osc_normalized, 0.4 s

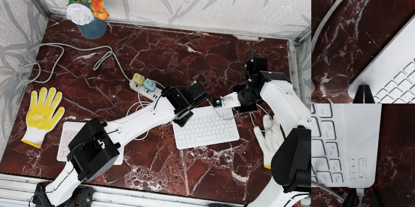R 408 -290 17, 2 0 -100, 96 28 2, 25. L 340 -61 20, 14 -10 -99, -57 -82 0, 0. Camera 141 2 777, 29 3 -96, 12 -99 0

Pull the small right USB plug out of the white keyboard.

[-0.002, 0.001, -0.002, 0.000, 0.000, 0.000, 0.45, -0.005, 0.003, 0.003, 0.010, -0.006, 0.002, 1.00]
